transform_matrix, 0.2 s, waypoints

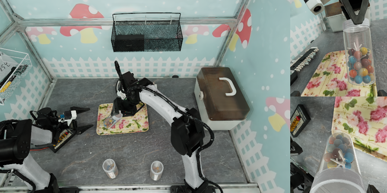R 321 37 178, -4 57 -82, 22 -80 -56, 55. L 324 188 144, 32 -95 -5, -92 -30 -27, 84. Camera -123 -80 864, 63 -2 -78, -2 -100 1
right matrix: 0.975 0.218 -0.035 0.321 0.199 -0.800 0.566 0.037 0.095 -0.559 -0.824 0.178; gripper: 0.055
left matrix: -0.238 -0.917 0.321 0.324 -0.131 -0.297 -0.946 0.188 0.962 -0.267 -0.049 0.144; gripper: 0.084

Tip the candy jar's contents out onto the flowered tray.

right matrix: 0.966 0.259 -0.013 0.338 0.201 -0.719 0.666 0.057 0.163 -0.645 -0.746 0.198; gripper: 0.044
left matrix: -0.238 -0.917 0.320 0.324 -0.130 -0.297 -0.946 0.188 0.963 -0.267 -0.049 0.144
